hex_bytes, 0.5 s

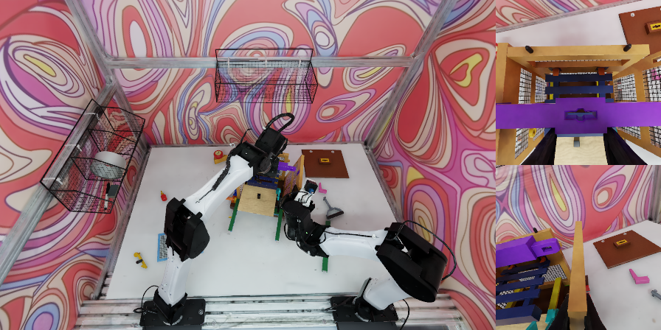R 173 719 476, 16 16 97, 94 28 -20, 12. L 55 674 539, 11 82 56, 98 1 -21, 44. Camera 905, 0 77 63, 100 1 0

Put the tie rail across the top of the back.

800800800800800800FFF7C88188367FC7EA7FBFFF
